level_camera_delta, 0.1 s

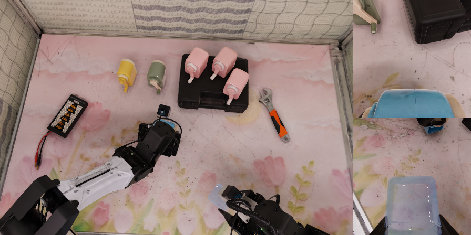R 138 768 50, -55 71 44, 62 0 79, 54. L -39 848 276, 21 72 66, 95 0 -30, 80. Camera 911, 0 94 35, 100 0 0

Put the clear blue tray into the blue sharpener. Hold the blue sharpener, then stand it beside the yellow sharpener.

R500500500500500500459 L500503499500500500458
